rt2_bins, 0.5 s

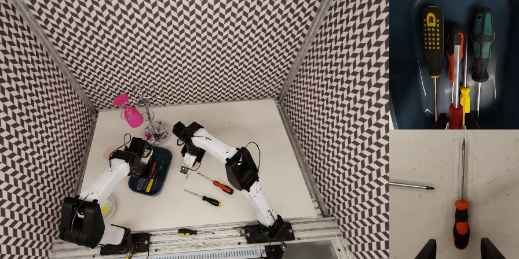R 344 -9 68, 0 -2 -100, 46 89 -2, 42. L 279 221 91, 17 -6 -98, -32 -95 1, 18. Camera -93 -8 993, 55 -1 -84, -7 -100 -3

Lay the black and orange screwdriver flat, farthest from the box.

0 143 125 111 128 127 129 122 134 125 99 128 127 126 255
